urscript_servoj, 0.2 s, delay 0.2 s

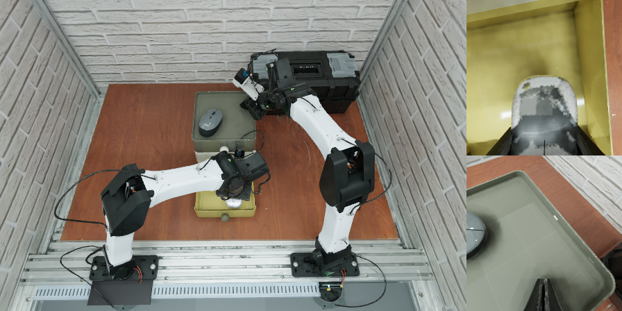R joints 19 108 98 -37 -26 -29, 458 -73 222, 44 62 -66, 83 -55 4, 0. L joints -62 113 87 -55 -12 -51, 219 -38 75, 25 -4 -97, -18 -98 0, 55. Camera -141 -39 908, 51 1 -86, -1 -100 -2
servoj([0.3397, 1.8805, 1.7173, -0.6500, -0.4500, -0.4974]) # right
rq_move(255) # right
servoj([-1.0812, 1.9652, 1.5115, -0.9580, -0.2026, -0.8931]) # left
rq_move(101) # left

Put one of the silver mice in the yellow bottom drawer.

servoj([0.3496, 1.8941, 1.7082, -0.6718, -0.4794, -0.4922]) # right
servoj([-1.0828, 2.0409, 1.4499, -0.8275, -0.2045, -0.8998]) # left
rq_move(113) # left
